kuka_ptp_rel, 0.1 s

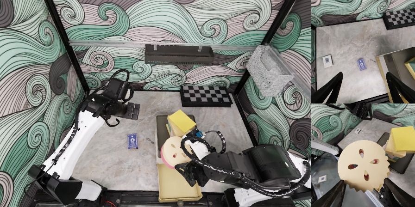R joints 94 70 100 -81 29 44, 62 -47 367, 45 58 -67, 68 -71 -16, 76. L joints -25 80 95 -70 -6 -12, 311 181 305, 58 -16 -80, -20 -98 4, 92. Camera -144 60 877, 66 -1 -75, 2 -100 2

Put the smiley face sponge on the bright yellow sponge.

R: PTP_REL {A1 -4.34, A2 1.07, A3 1.69, A4 -0.46, A5 -1.79, A6 -2.53}
R: GRIP(74.0)
L: GRIP(92.4)
